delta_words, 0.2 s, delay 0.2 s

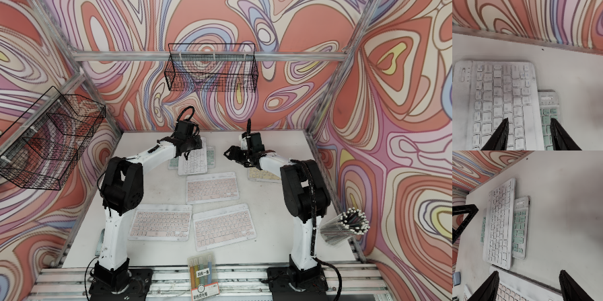R 22 711 545, -61 62 49, 75 65 10, 66. L -154 701 627, 17 69 70, 97 -25 2, 46. Camera 797, 0 78 63, 100 0 0

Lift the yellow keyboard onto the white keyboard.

R right 109 up 5 near 14 tipnear 1 cw 1 tipright 1 close 10 L right 85 down 17 near 29 tipnear 6 cw 4 tipright 8
